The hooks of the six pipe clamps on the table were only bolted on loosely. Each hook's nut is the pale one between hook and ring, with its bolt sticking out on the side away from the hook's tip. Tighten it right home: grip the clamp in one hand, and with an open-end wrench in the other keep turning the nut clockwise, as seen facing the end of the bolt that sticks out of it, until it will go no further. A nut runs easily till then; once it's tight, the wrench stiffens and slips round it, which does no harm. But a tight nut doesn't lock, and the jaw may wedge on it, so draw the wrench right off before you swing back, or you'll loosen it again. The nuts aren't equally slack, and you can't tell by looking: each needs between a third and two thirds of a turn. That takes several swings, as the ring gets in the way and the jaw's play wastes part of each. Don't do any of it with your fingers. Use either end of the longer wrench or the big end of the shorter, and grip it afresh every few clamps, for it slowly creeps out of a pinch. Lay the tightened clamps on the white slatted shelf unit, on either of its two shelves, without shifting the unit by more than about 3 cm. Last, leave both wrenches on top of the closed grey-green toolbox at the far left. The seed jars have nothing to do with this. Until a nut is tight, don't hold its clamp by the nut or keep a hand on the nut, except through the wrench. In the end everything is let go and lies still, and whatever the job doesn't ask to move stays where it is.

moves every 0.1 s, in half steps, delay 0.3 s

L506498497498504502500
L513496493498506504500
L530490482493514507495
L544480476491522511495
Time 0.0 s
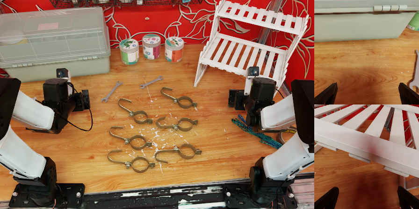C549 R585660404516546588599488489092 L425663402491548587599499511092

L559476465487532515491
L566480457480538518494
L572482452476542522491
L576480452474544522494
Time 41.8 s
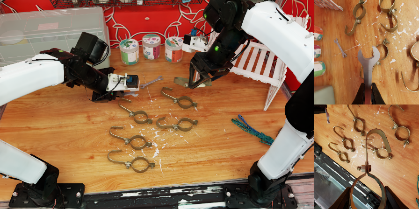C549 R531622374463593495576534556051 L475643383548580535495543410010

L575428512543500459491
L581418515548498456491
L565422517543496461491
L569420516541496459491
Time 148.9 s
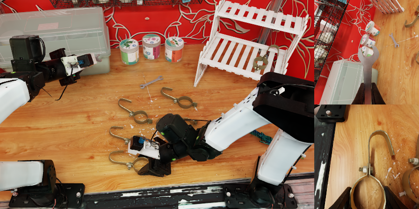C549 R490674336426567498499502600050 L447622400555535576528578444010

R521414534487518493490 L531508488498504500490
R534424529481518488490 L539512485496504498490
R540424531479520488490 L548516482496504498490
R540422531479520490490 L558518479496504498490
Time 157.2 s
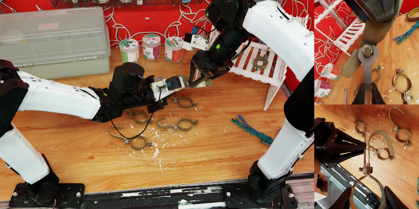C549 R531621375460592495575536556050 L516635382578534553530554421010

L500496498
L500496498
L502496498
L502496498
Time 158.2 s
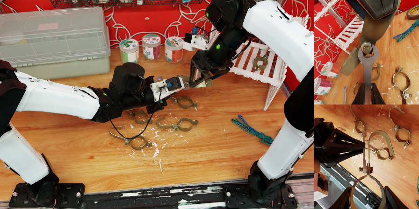C549 R531621374460592495575536556050 L516636382577535554530554421010

L502490506510504505490
L499488508519508510490
L497484514531514519490
L497480516538518523490
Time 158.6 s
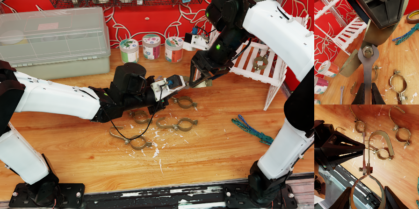C549 R531621374460592495575536556050 L517635381577535554533549420010

L499478514542522526490
L501476512544524528490
L503476512546524528490
L503474510546526530490
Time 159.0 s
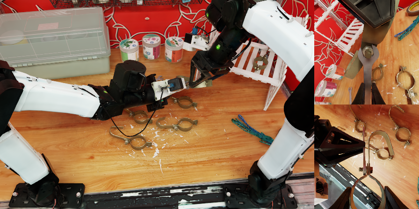C549 R531621374460592494575536556050 L516634383576536554524562425010

L505474508546526530490
L505474506546526530490
L508474505546526530490
L508472505546526530490
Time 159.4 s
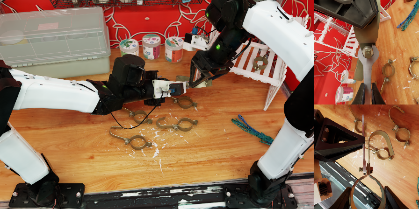C549 R531622374460592495575535556050 L515631385575536555507579439010

L508472503546526530490
L508474503546526530490
L510474499546528530490
L510474499546528530490
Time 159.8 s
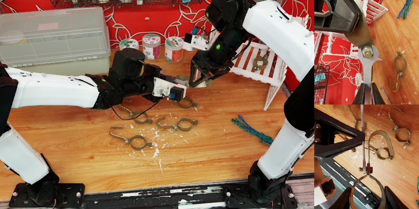C549 R531622374460592495575535556050 L515628387575536556488590458010

L512476495544528530490
L512476495544526530490
L513476493544526530490
L513478493544526530490
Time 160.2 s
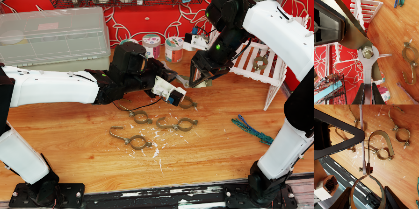C549 R531621374460592495575536556050 L516624389575535556470594481010

L511482491536522525490
L511488491528518520490
L504498496509512509491
L498506500494504498491
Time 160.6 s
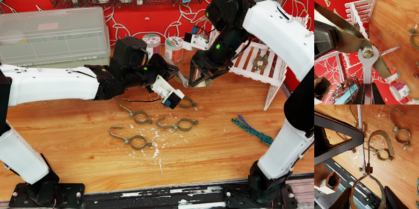C549 R530621375460591495575536556050 L517620389576534556456590505010

L494508505489502493491
L493510507485502491491
L489508513487502493490
L486506519491500493490
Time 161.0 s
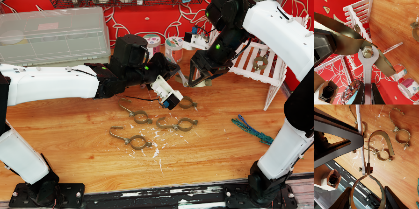C549 R530621375460591495574536556050 L518619389576534555452587513010

R502502496 L484506521492500495490
R502502496 L486504519492500495490
R502502496 L491504513494500498490
L493506509494500498490
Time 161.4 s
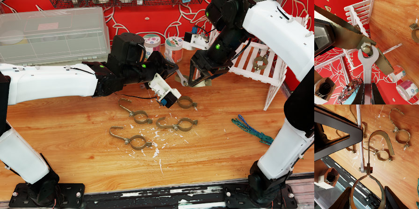C549 R530621375459591496574536556050 L516619391577534554454588511010

L494508505489498493490
L489512507485494491490
L486522505473490484490
L484530503466486477490
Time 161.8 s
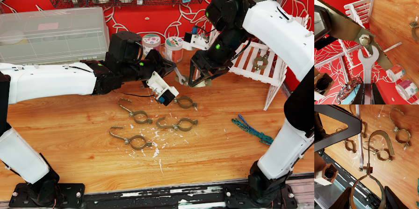C549 R530621375460591495574536556050 L515619392578534553454588510010

L484540499458484472491
L484544495452482470491
L486540495451480466491
L489536493451478464491
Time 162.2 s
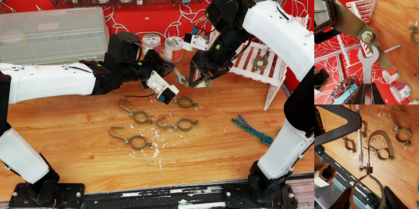C549 R530622375460591495575536556050 L514621392577534553460592500010

L491536491451478462491
L491534489451478462490
L495530488451478462490
L497526488453478462490
